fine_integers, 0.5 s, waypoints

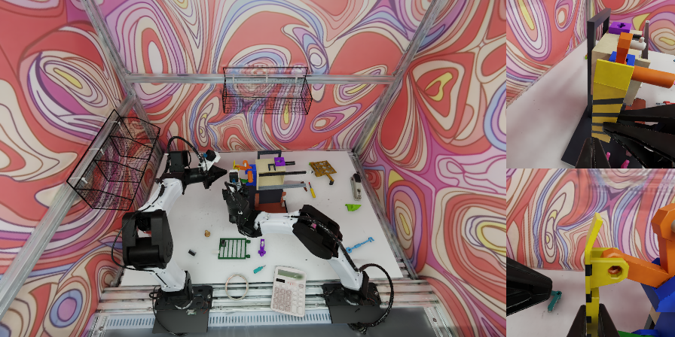R 401 123 204, 100 6 0, 6 -100 1, 9. L 410 169 227, 38 -87 -32, -91 -40 2, 0. Camera -123 65 890, 64 -2 -77, -2 -100 1
40077,12281,20378,-21911,-829,-21983,892,40999,16923,22703,17892,-11495,12741,0

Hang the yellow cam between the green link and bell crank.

40022,12344,20276,-21922,-865,-22026,0,40906,16728,23193,17771,-11572,12908,0
